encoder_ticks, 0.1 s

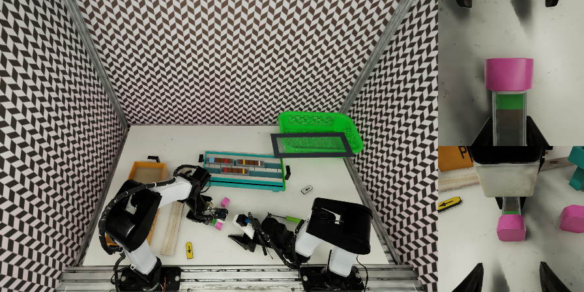R joints 62 104 13 66 -2 -2, 159 15 33, 38 82 -44, 91 -42 0, 54. L joints -29 96 49 -40 22 84, 205 119 24, -14 -34 -93, -91 41 -1, 30. Camera -129 80 883, 63 -1 -77, -1 -100 1
2751,3233,2196,2795,2021,2025,54,1715,3137,2604,1597,2295,2999,30

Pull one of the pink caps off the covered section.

2751,3233,2196,2794,2021,2025,54,1716,3147,2608,1602,2312,3005,18
